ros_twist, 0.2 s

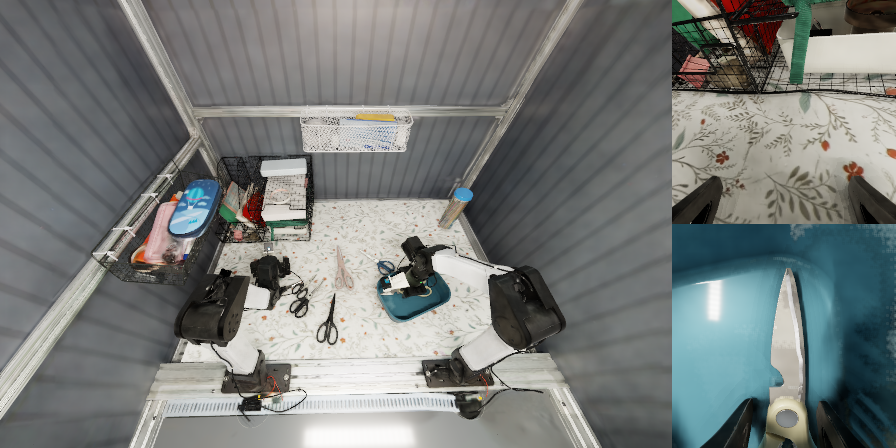R 259 -193 17, -2 18 -98, 99 16 1, 45. L 391 322 33, 84 26 -47, 21 -96 -17, 90. Camera -51 59 798, 63 -1 -77, -2 -100 -1

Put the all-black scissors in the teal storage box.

right_twist: {linear: {x: -0.020, y: 0.024, z: 0.161}, angular: {x: -0.04, y: 0.04, z: 0.09}}
right_gripper: {position: 0.046}
left_twist: {linear: {x: 0.000, y: 0.000, z: 0.000}, angular: {x: 0.00, y: 0.00, z: 0.00}}
left_gripper: {position: 0.090}
